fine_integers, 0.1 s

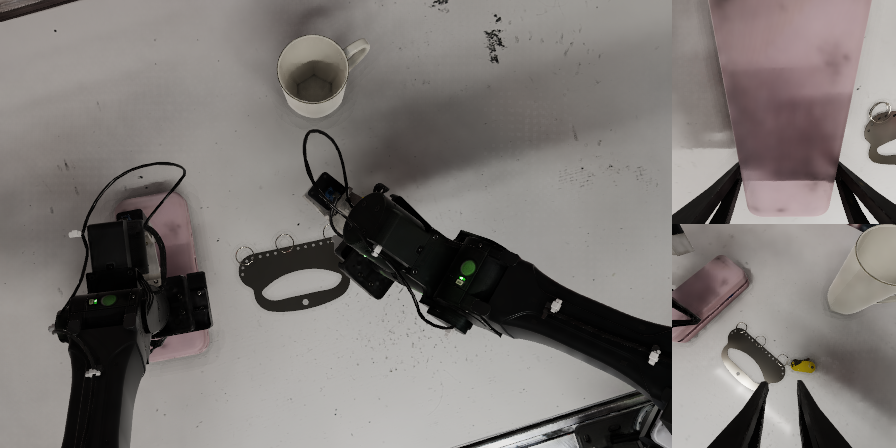R 333 -6 112, 46 35 -82, 59 -81 -2, 32. L 320 237 37, 10 -8 -99, -11 -99 7, 90. Camera 189 55 1197, 14 -4 -99, -29 -96 0
33282,-624,11170,-26780,-8575,-8413,3207,31998,23650,3658,30552,-1682,1565,8968

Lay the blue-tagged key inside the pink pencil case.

32746,-2277,11750,-27623,-7060,-8623,3164,32596,24742,3048,31324,-1288,1997,7908
